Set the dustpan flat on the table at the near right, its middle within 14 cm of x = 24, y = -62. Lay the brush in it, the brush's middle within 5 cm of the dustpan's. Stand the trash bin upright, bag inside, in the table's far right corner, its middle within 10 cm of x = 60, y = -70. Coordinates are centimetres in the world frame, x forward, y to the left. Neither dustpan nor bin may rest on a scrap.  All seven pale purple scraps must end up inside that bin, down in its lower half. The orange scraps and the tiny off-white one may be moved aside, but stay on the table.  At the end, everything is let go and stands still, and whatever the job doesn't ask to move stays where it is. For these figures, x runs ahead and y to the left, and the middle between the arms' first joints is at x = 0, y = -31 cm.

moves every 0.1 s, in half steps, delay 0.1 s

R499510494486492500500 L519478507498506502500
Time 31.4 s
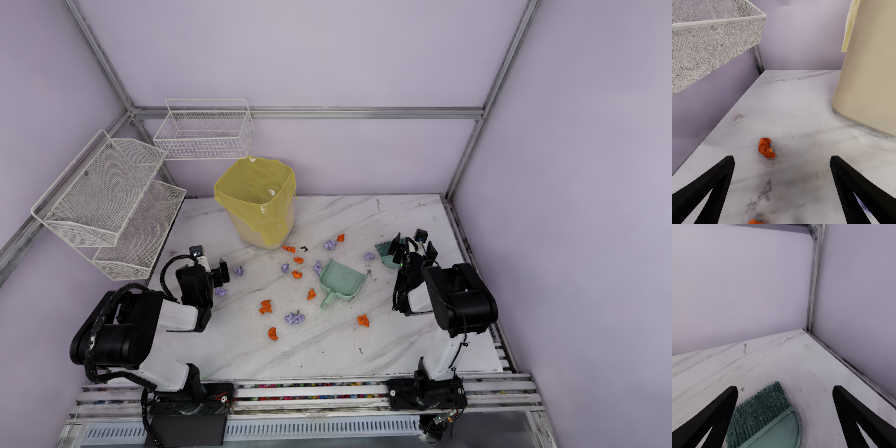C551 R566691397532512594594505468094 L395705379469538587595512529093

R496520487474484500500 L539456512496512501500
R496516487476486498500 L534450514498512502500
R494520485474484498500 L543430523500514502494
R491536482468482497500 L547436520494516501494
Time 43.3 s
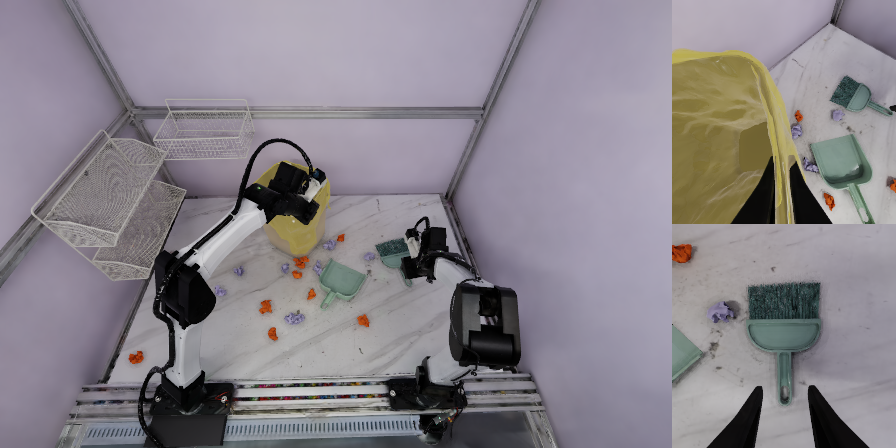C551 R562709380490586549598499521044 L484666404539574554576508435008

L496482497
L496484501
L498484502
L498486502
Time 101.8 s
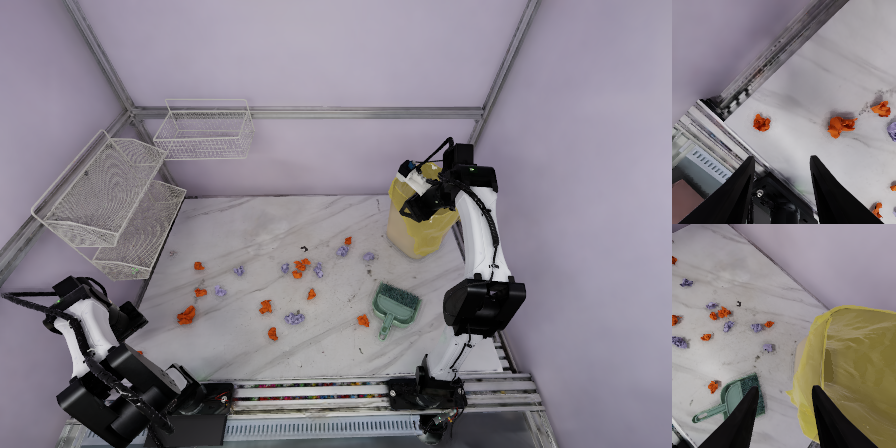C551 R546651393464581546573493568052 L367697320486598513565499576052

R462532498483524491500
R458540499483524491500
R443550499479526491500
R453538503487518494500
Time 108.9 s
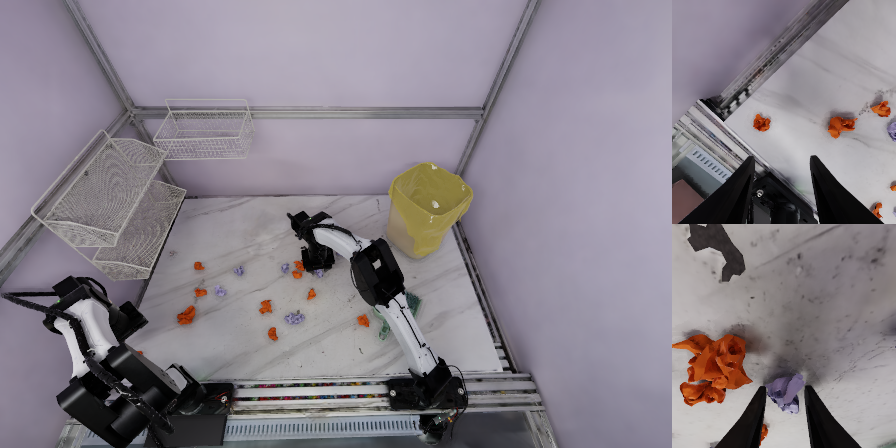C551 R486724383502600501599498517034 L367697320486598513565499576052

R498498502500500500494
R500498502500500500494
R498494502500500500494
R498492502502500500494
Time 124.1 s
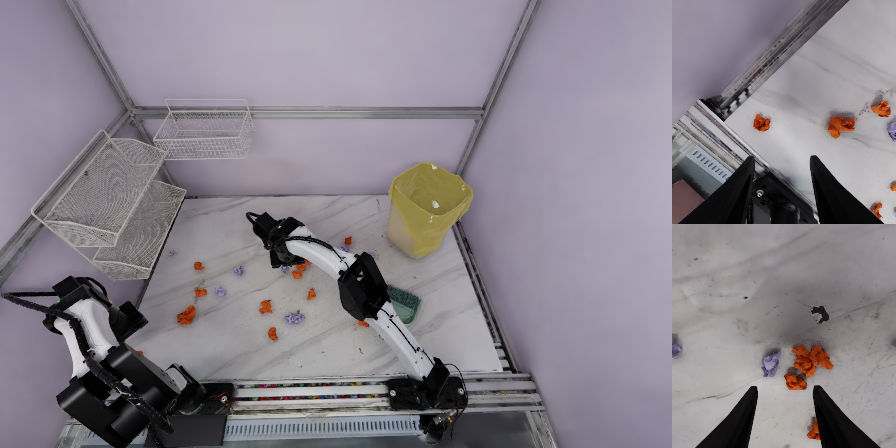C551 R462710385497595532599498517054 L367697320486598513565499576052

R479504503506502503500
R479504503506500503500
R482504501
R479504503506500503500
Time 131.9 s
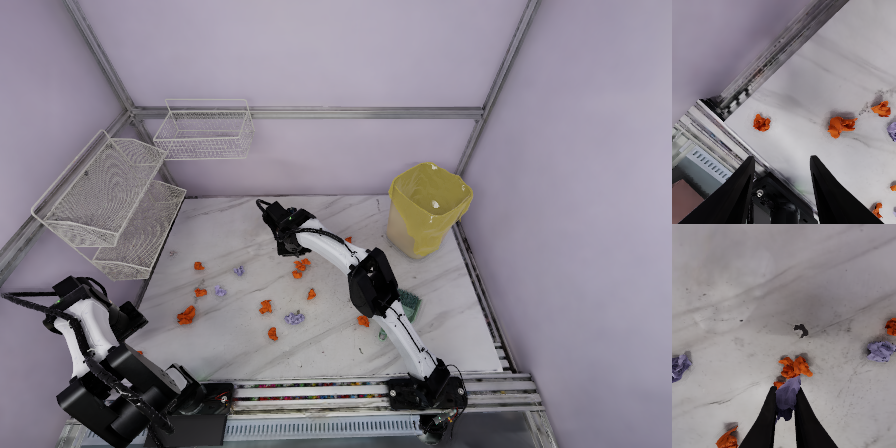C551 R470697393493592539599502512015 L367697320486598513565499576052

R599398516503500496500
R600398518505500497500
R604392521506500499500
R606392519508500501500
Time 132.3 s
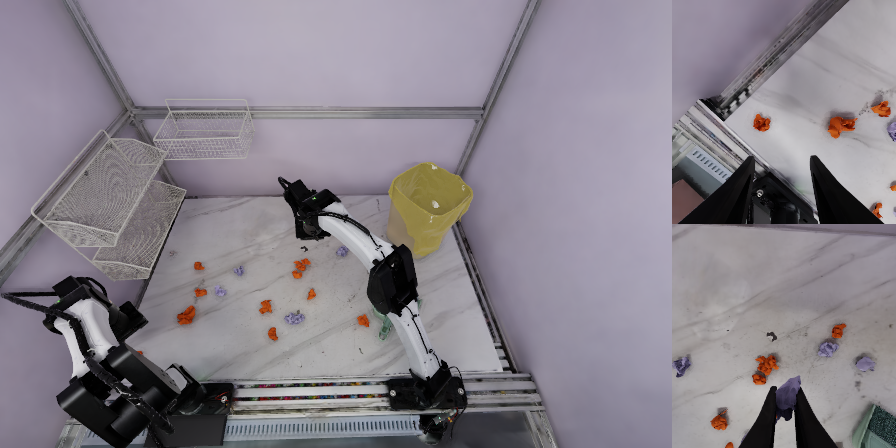C551 R487682397495591542600501508015 L367697320486598513565499576052

R606398521508500501500
R608400523510500502500
R608404523510498502500
R608406521512498504500
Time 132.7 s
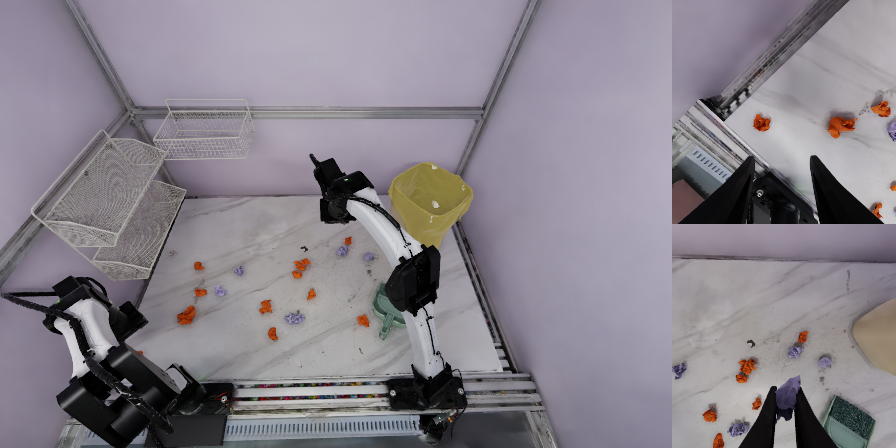C551 R505669403497589545600502504015 L367697320486598513565499576052

R596416518512498504500
R583424513512496504500
R571432513512494504500
R543448507508494503500
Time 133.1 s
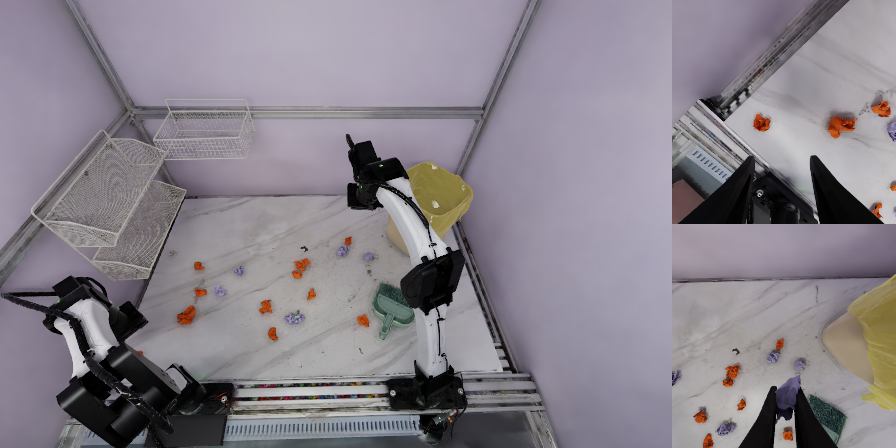C551 R522659407497587549600503501015 L367697320486598513565499576052

R543452507508494503500
R553452511510496504500
R567452515510496504500
R555456511510498502500
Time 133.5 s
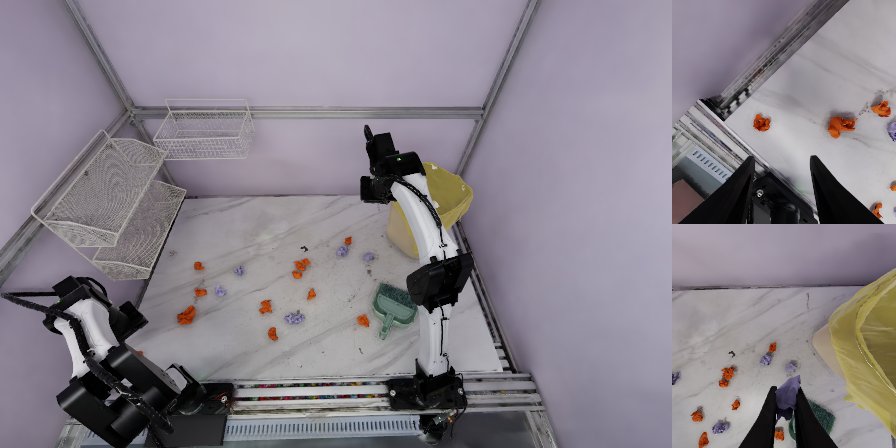C551 R531655409496586550600505500015 L367697320486598513565499576052

R555454513512498504500
R557462513510496504500
R568460515512496504500
R556464515512498502500
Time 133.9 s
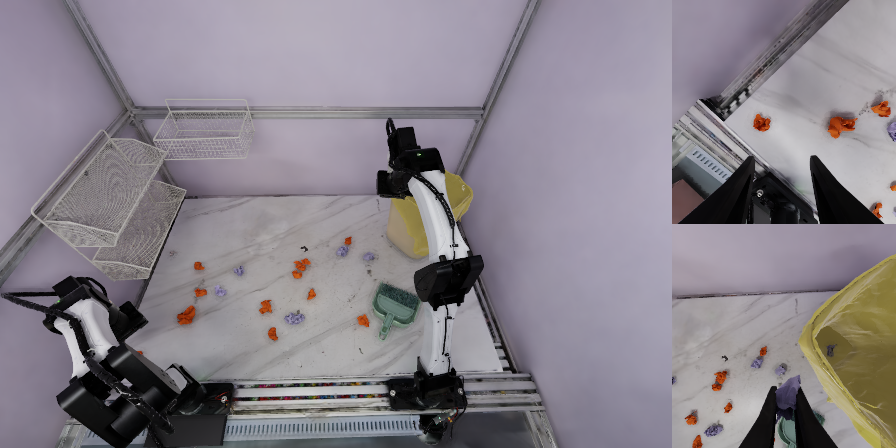C551 R542651411496584554600506498015 L367697320486598513565499576052

R556478517508496501500
R555480521508496503500
R565486527507496505500
R553500525504498503500
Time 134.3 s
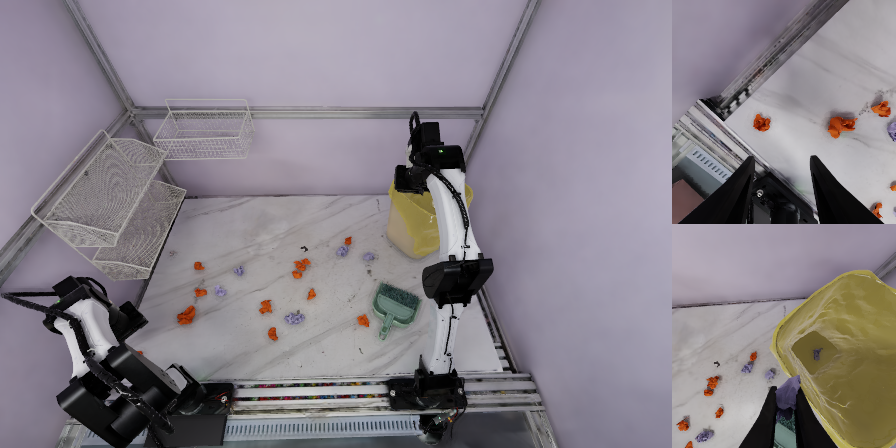C551 R554646413496581558600507496015 L367697320486598513565499576052

R548536530495496503500
R543556533491494503500
R551564539491494505500
R543552535493496503500
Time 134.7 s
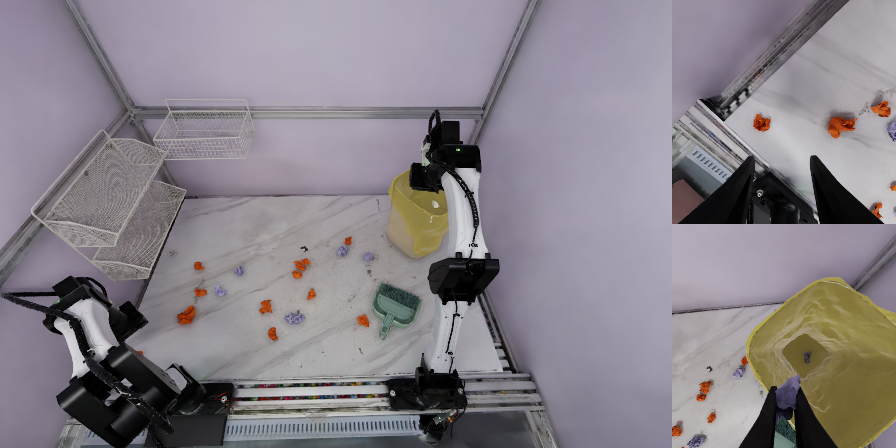C551 R563650415496583556600508494015 L367697320486598513565499576052

R539562537491498503500
R530568539491496503500
R530576541489496504500
R523560536493496503500
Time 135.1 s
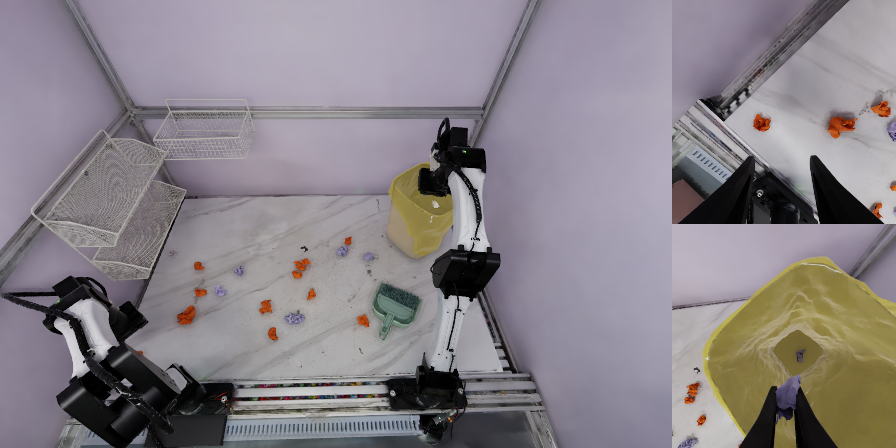C551 R570659418496587550599509492015 L367697320486598513565499576052

R524568530491498503500
R514574525489498504500
R512592526485498504500
R506582525487496504500
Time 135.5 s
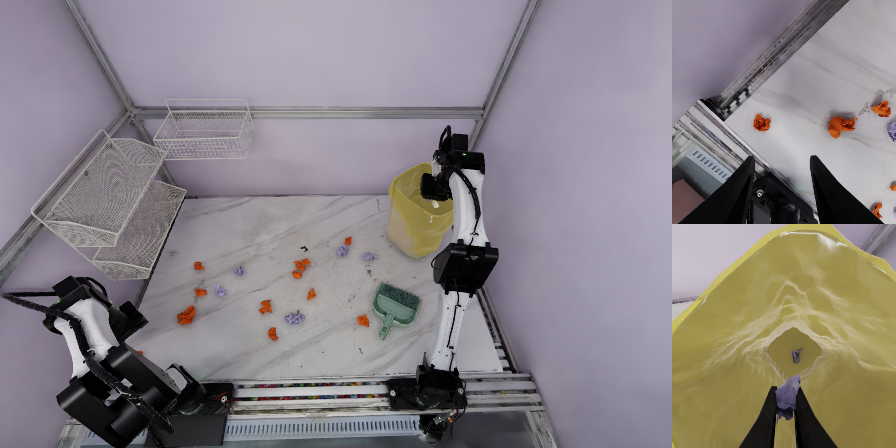C551 R573667420496589545599509490015 L367697320486598513565499576052

R505592519485498506500
R502596512483498505500
R498604512481498505500
R498586514487498504500
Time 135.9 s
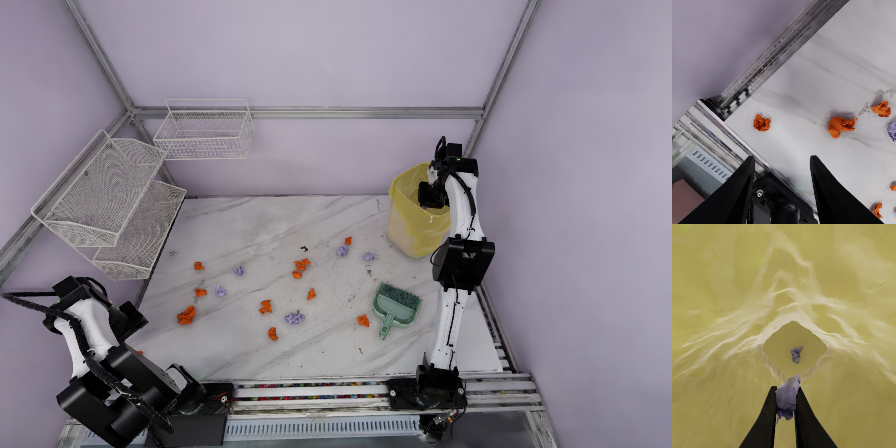C551 R574679420495593537599509489015 L367697320486598513565499576052

R494592511485498506500
R493596507485498506500
R493602507485498508500
R491610505483498507500
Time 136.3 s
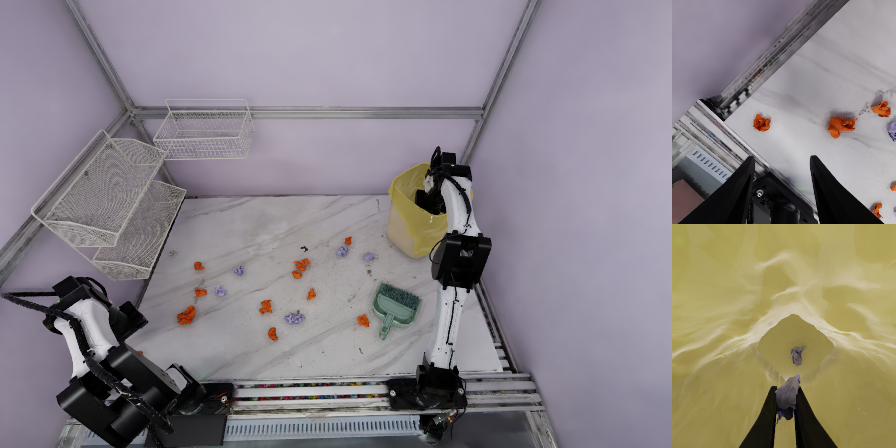C551 R574690420494595530599510489015 L367697320486598513565499576052

R491604505485498508500
R491590505487500508500
R491576505489500508500
R493556505493500507500
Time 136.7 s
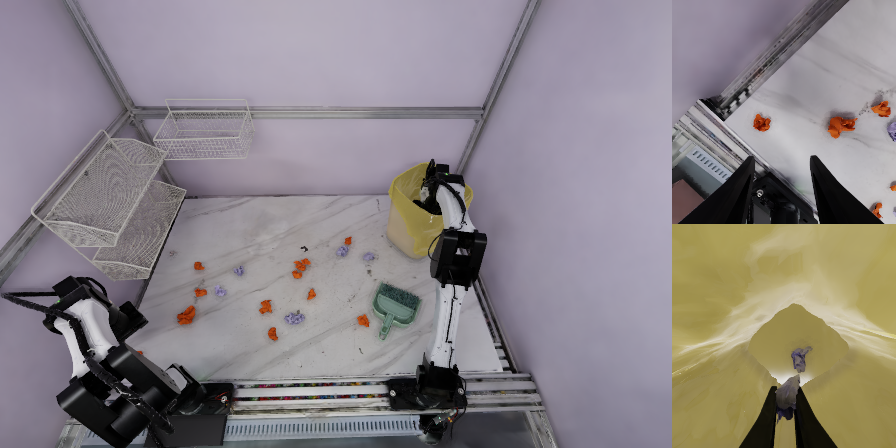C551 R574702420492597523599511488015 L367697320486598513565499576052

R491554503493500507500
R492552499491500507500
R492552499491500507500
R492554497491500507500
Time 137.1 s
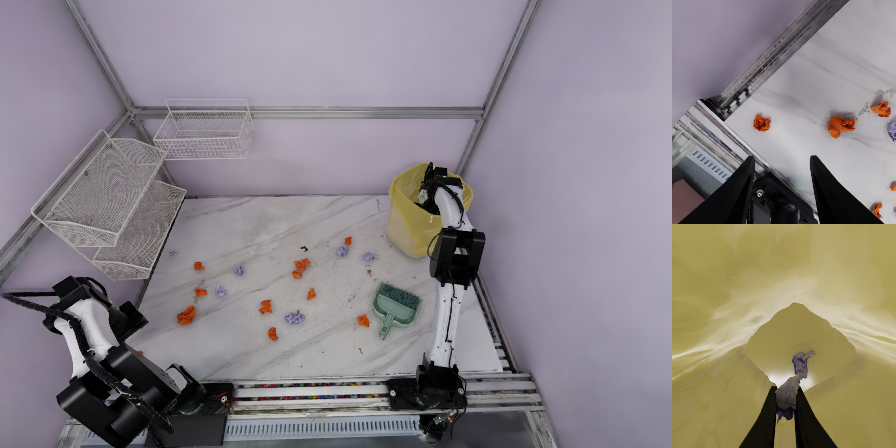C551 R574705420492597523599511488015 L367697320486598513565499576052

R492554497491500507500
R492554497491500507500
R492552497491500507500
R492548497491500507500
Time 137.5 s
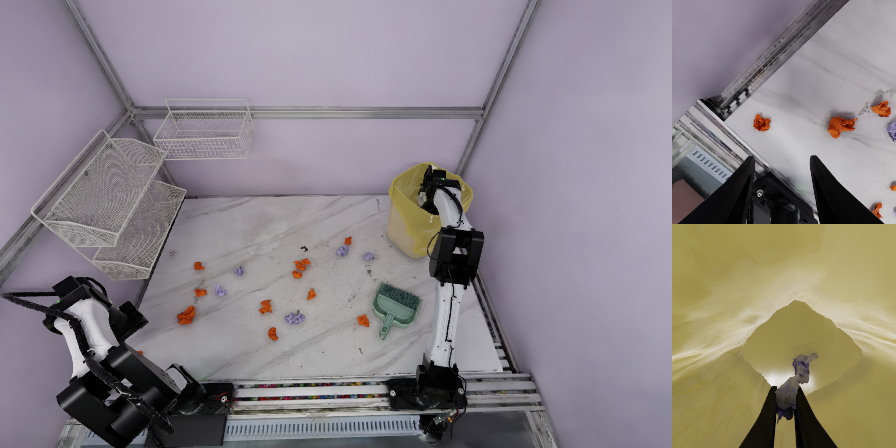C551 R573708420491597521599512488015 L367697320486598513565499576052

R493544495491500507500
R492538497491500507500
R492534497493500505500
R492534497493500505500
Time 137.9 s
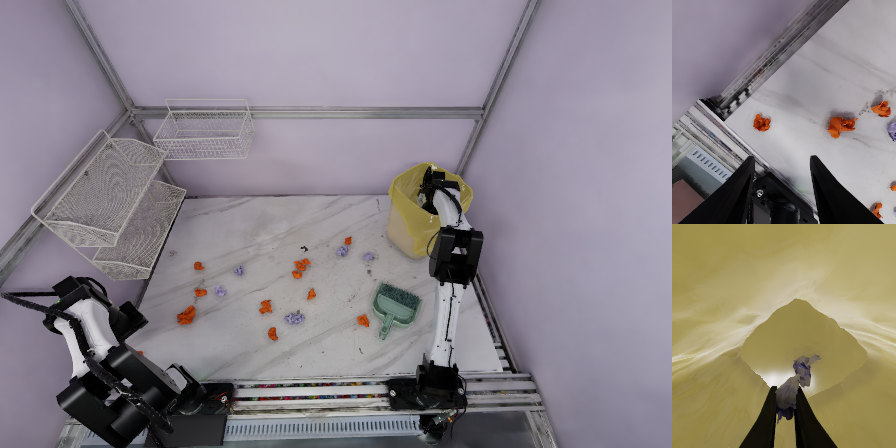C551 R573709420490597520599512488015 L367697320486598513565499576052

R492532497493500505500
R495528495493500505500
R496520497495500503500
R498504500
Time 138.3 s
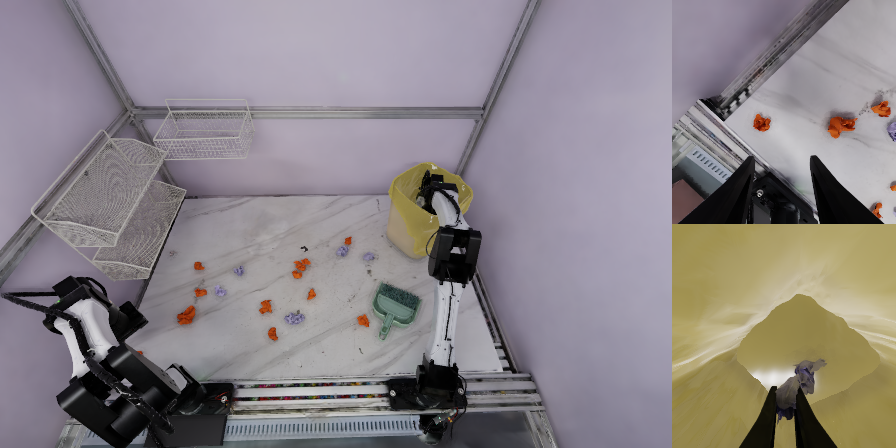C551 R572714419488598517598514488015 L367697320486598513565499576052

R498494500
R500492500
R500494500
R500494500
R500494500
R500494500
R500494500
R500494500
R500494500
R502494500500500500520
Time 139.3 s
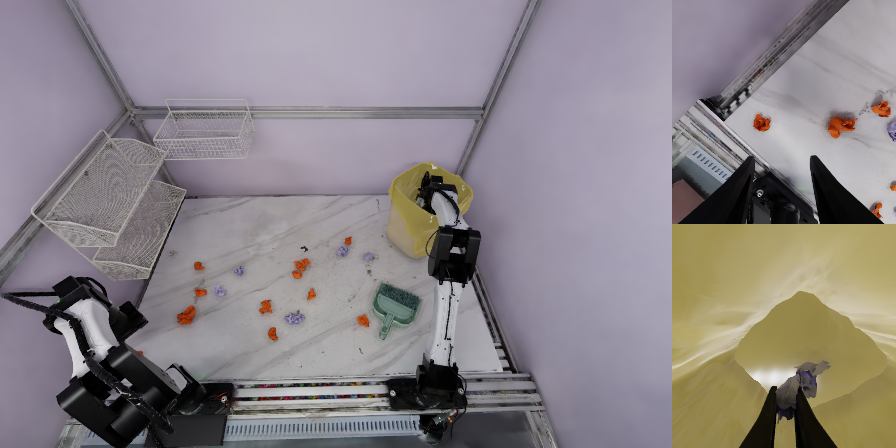C551 R572714419488598517598514488015 L367697320486598513565499576052

R502494500500500500520
R500494500500500500512
R500494502
R499494504
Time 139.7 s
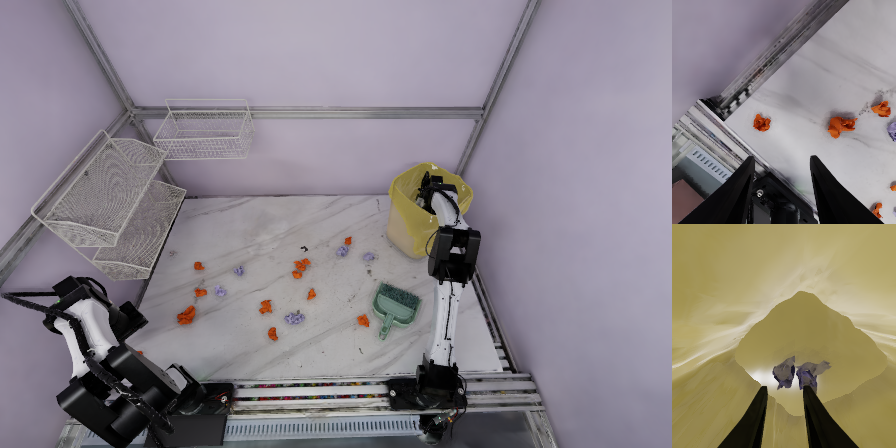C551 R572714419488598517598514488034 L367697320486598513565499576052

R501494504
R503464507507500497500
R505440509511500496500
R507406509517500493500
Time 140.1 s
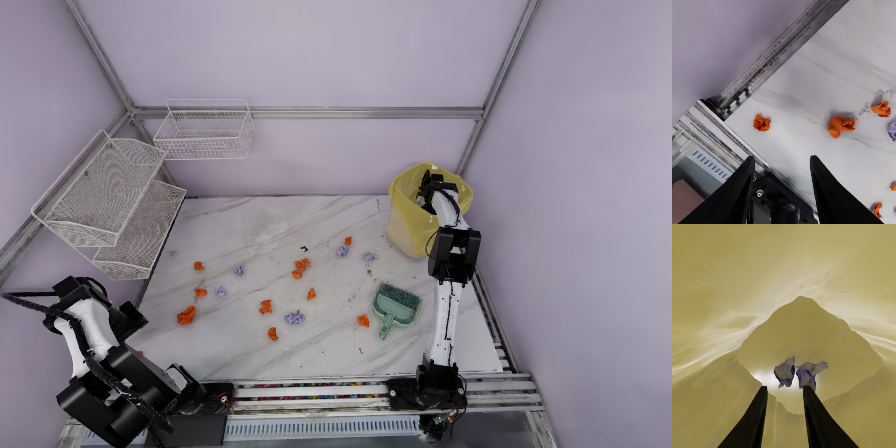C551 R572712420488598519598514488034 L367697320486598513565499576052

R510372514524500492500
R514342514530502489500
R516330515532502487500
R512332502532502487500
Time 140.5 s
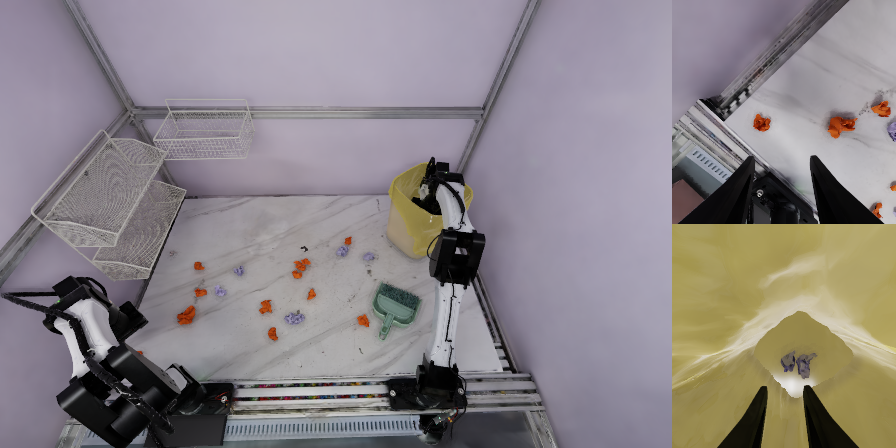C551 R573692423491595531599513490034 L367697320486598513565499576052

R509340491530500489500
R496350475526500490500
R485352467526500488500
R464362450520500487508
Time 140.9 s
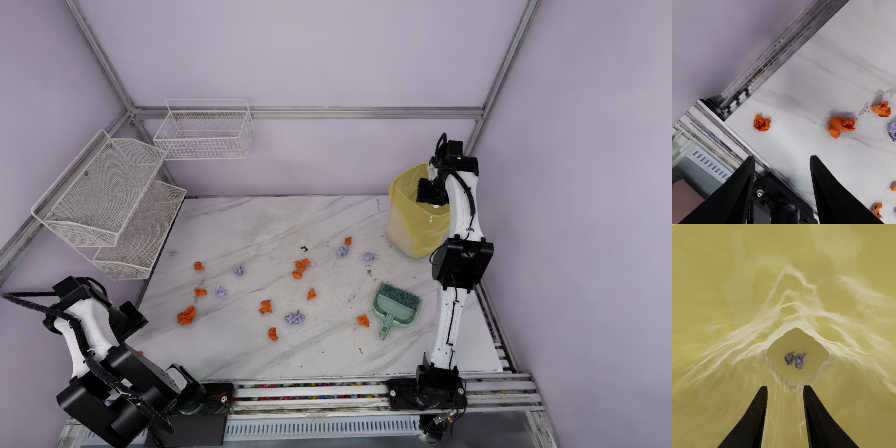C551 R573669422494589545599511491034 L367697320486598513565499576052

R443368440518498487508
R429398440512498488520
R428430444506500489516
R438456447500502490508
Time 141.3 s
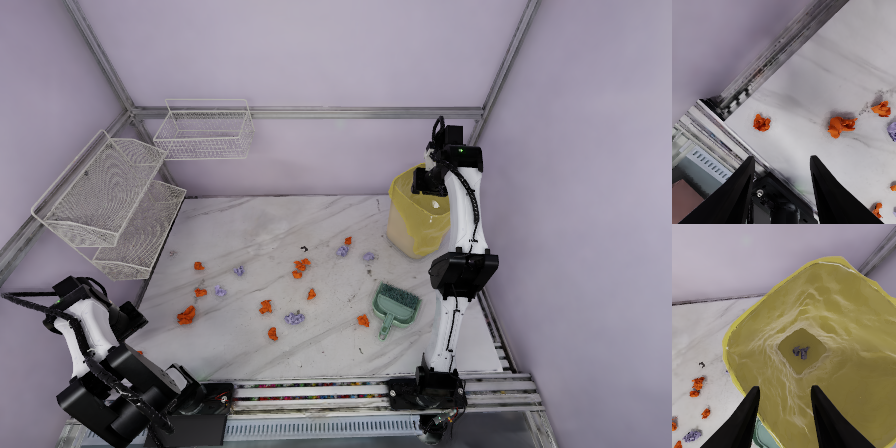C551 R561650412496585552600508496057 L367697320486598513565499576052

R463484464497504491500
R463504466491504491507
R455514464491504491507
R440514460489504490500
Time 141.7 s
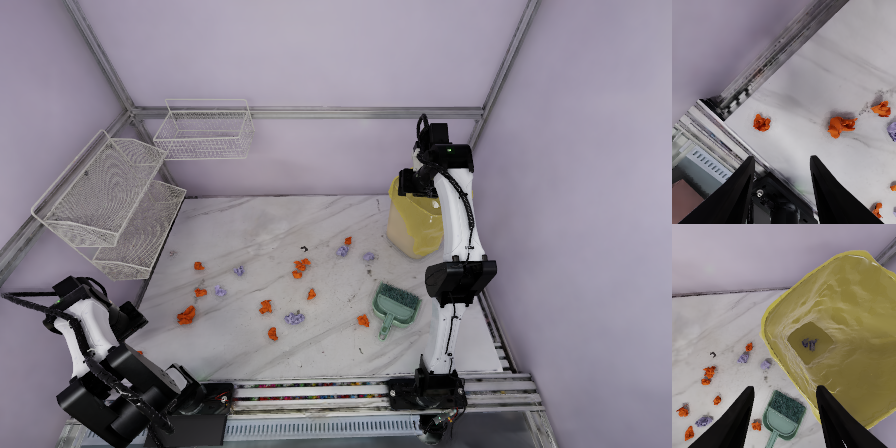C551 R553650406498588548600505497064 L367697320486598513565499576052

R449506467495502491500
R459516475495504491500
R467538478489504490500
R462552482487504490500
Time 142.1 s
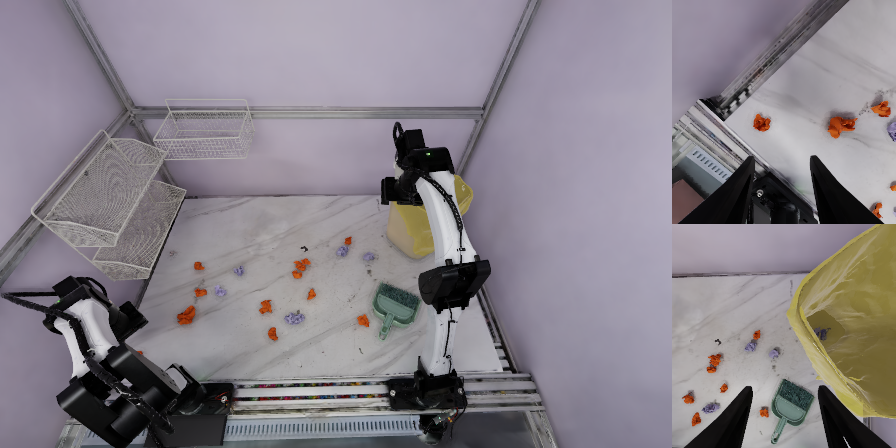C551 R543654400499591541600502499064 L367697320486598513565499576052

R467542493491502492500
R470550497491502492500
R477560504491504494500
R475582504487504492500
